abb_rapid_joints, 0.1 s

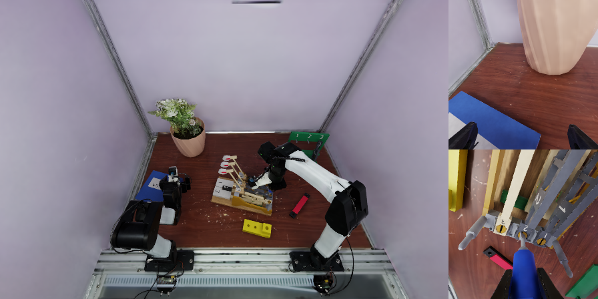R joints 33 100 90 -80 2 -66, 270 -141 148, 0 -3 -100, 99 14 -1, 23. L joints -3 87 13 58 -14 1, 358 325 95, 94 19 -28, 17 -98 -8, 86. Camera -123 67 884, 64 1 -77, 0 -100 -1
T_ROB_R: MoveAbsJ [32.9,100.4,90.2,-80.5,1.6,-66.4], vmax, fine, tool0;
T_ROB_R: g_MoveTo 22.8;
T_ROB_L: MoveAbsJ [-3.5,86.7,12.7,57.8,-13.7,1.1], vmax, fine, tool0;
T_ROB_L: g_MoveTo 86.2;

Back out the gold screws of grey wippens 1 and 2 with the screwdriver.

T_ROB_R: MoveAbsJ [33.7,98.0,87.2,-78.9,2.1,-99.5], vmax, fine, tool0;
T_ROB_R: g_MoveTo 11.7;
